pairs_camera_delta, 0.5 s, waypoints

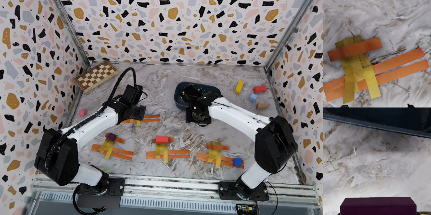R 165 53 888, 9 25 96, 100 2 -10, 59. L -114 18 903, 14 2 99, 97 21 -14, 49. Camera 893, -2 -54 -84

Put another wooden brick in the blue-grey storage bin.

R: position x=+4 y=-105 z=+61 rotation rx=+1.3 ry=+2.9 rz=+8.2 grip=-11 | L: position x=-140 y=+111 z=-62 rotation rx=-4.5 ry=+1.4 rz=+3.7 grip=+1
